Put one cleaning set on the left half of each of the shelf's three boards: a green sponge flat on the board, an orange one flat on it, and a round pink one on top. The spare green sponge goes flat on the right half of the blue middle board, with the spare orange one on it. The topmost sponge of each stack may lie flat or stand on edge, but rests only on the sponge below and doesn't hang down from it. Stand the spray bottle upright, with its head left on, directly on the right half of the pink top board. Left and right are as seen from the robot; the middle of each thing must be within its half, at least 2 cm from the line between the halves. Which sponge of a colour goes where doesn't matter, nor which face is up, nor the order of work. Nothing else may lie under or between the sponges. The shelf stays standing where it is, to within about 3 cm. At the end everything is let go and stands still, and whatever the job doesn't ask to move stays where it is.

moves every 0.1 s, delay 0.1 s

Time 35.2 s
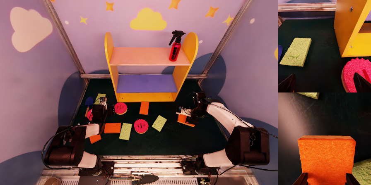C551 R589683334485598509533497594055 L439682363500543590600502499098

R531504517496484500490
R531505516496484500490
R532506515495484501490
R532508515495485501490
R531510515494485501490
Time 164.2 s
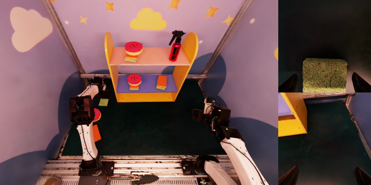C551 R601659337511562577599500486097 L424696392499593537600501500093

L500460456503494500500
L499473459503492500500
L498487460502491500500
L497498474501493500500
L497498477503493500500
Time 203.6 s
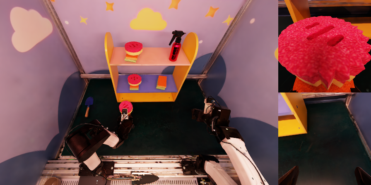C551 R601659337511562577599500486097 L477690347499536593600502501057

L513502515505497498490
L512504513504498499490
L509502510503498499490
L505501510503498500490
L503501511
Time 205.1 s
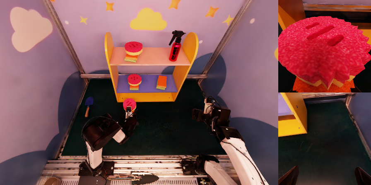C551 R601659337511562577599500486097 L483692354498531595600499502057

L499502502
hold
hold
L500499509
L500499518
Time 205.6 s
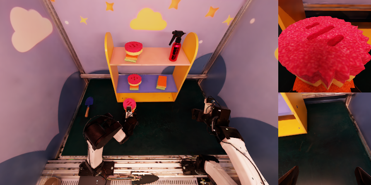C551 R601659337511562577599500486097 L483692355497530595600500503057

L500500526
L501502528
L502505527499503501490
L502506526500503502490
L502507526500503502490
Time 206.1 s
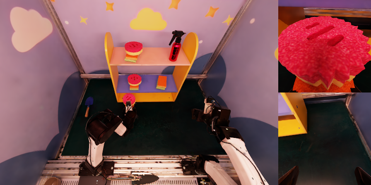C551 R601659337511562577599500486097 L482691367495528596600499505057

L503503527502503501490
L504499528503503500490
L505497527504503500490
L505498519503503500490
L505500515502503500490
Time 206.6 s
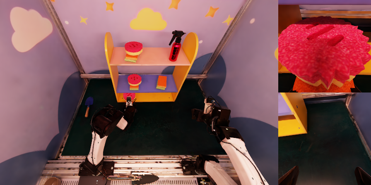C551 R601659337511562577599500486097 L481692378495525597600500505057

L504500513502503499490
L503500513502502499490
L503500512
L503499509
L504500508
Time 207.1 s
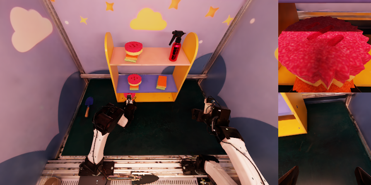C551 R601659337511562577599500486097 L481693384496523597600500504057

L503501508
L503502508
L502503507
L502503504
L502503502
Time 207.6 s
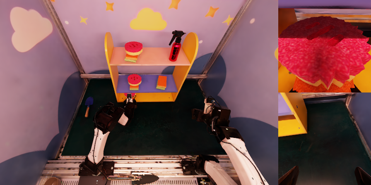C551 R601659337511562577599500486097 L482692387497522597600500504057

L503502501
L503502500
L503502500
L502503500
L502503500
L502503500
L501503500
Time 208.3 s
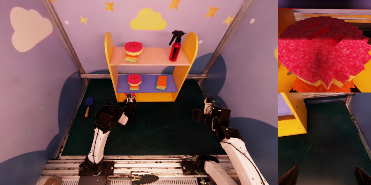C551 R601659337511562577599500486097 L482693387498522598600499503057

L500502499
hold
hold
hold
hold
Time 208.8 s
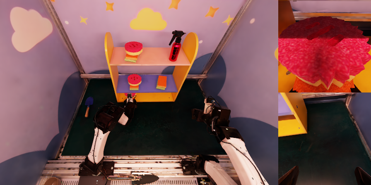C551 R601659337511562577599500486097 L482693387498523597600500502057

hold
L500500500500500500540
L500500500500500500540
L500500499500500500532
hold
hold
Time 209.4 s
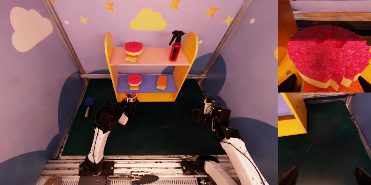C551 R601659337511562577599500486097 L482693387498523597600500502096

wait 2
L500496488
L500493477
L499482463
L502463458502499498500
L503445459503499497500
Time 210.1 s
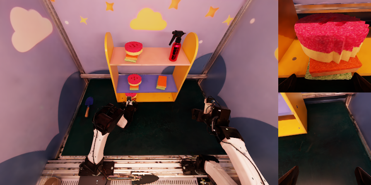C551 R601659337511562577599500486097 L481695379498528596600503501096

L500440462501497497500
L496464469500496498500
L494491475498496500500
L493515479496496502500
L492519482496497503500
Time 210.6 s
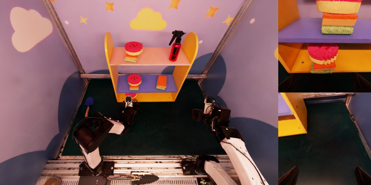C551 R601659337511562577599500486097 L484676367501522597600498500096

L495510486499497501500
L496505489501497500500
L497502490503497499500
L497501490503497499500
L497501492503497499500
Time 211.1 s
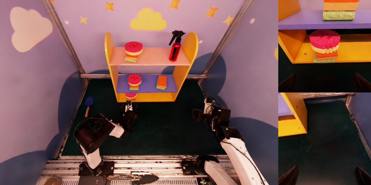C551 R601659337511562577599500486097 L483680362499525597600501501096

L497501494502498499500
L497500497
L496501497
L497501498
L497501498
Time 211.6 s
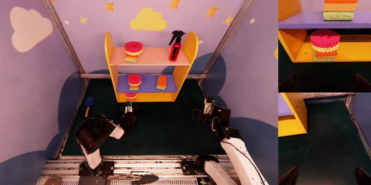C551 R601659337511562577599500486097 L483680361499523597600500501096

L498501498
L499501499
L499501499
hold
hold
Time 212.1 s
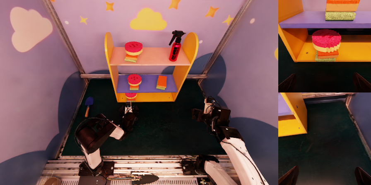C551 R601659337511562577599500486097 L482680360498522597600500502096

hold
hold
hold
hold
hold
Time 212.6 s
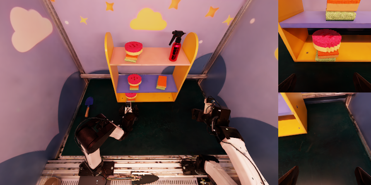C551 R601659337511562577599500486097 L482680360498522597600500502096

hold
hold
hold
hold
hold
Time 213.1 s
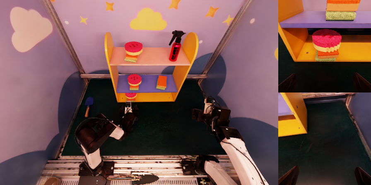C551 R601659337511562577599500486097 L482680360498522597600500502096

hold
hold
hold
hold
hold
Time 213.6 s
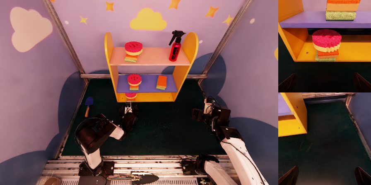C551 R601659337511562577599500486097 L482680360498522597600500502096

done
